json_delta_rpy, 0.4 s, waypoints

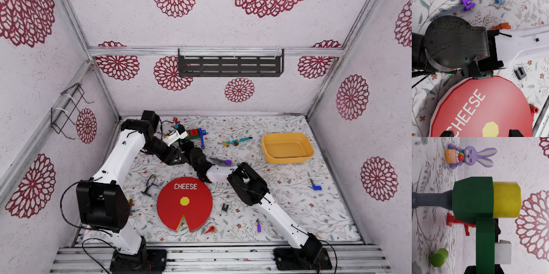R 524 183 69, 85 53 -1, 0 1 100, 12. L 317 160 210, 6 -62 -78, -72 -57 39, 41. Camera -129 61 885, 64 -1 -77, -1 -100 0

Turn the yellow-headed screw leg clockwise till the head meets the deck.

{"right": {"position": {"x": -2.6, "y": 5.3, "z": -4.0}, "rotation": {"roll": 0.9, "pitch": -0.2, "yaw": 3.7}, "grip": 0.00}, "left": {"position": {"x": -0.1, "y": 0.0, "z": 0.2}}}
